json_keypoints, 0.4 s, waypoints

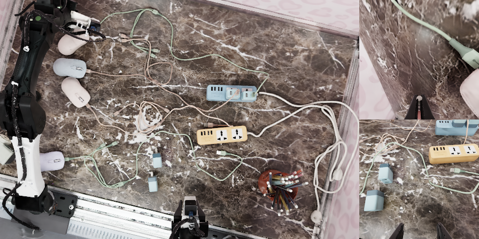R 113 -138 109, 67 17 -72, 25 -97 1, 44. L 611 363 32, 46 -2 -89, -88 14 -46, 6. Camera 305 -52 1169, 4 0 -100, 24 -97 1
{"right": {"points": [32.1, -158.3, 195.5, 104.6, -107.4, 108.6, 120.4, -169.1, 109.0]}, "left": {"points": [555.8, 365.7, 138.2, 600.0, 364.8, 25.9, 622.8, 361.3, 37.8]}}

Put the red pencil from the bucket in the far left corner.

{"right": {"points": [32.3, -158.1, 196.2, 104.6, -107.4, 108.9, 120.7, -169.6, 109.7]}, "left": {"points": [553.4, 364.9, 136.1, 599.2, 362.4, 24.7, 616.8, 359.7, 33.8]}}
